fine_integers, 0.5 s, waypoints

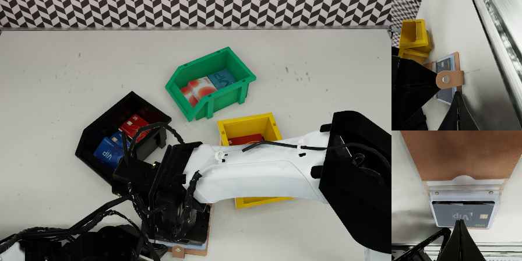R 131 31 23, 3 5 -100, -14 -99 -5, 0. L 106 65 15, 42 -65 -63, -74 16 -65, 0. Camera -122 -3 715, 58 0 -81, 0 -100 0
13064,3134,2256,-30850,2191,-489,0,10648,6468,1501,-15245,23923,-13436,0

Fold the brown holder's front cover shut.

12774,2835,3940,-31459,1891,-363,0,10547,6882,1044,-15228,24033,-13026,0
